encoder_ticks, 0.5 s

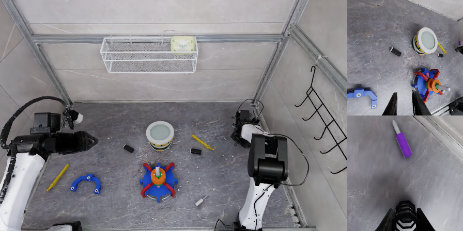R joints -8 115 74 -25 18 33, 436 -424 28, 32 -36 -88, -72 -69 2, 30. L joints 4 68 71 -58 27 -7, 298 251 249, 53 -42 -74, -8 -89 45, 19. Camera -120 -51 885, 65 -1 -76, -2 -100 0
1957,3353,2884,1769,2249,2429,30,2091,2826,2856,1388,2353,1963,19

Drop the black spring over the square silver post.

2057,3195,2824,1680,2252,2446,20,2091,2826,2856,1388,2353,1963,18
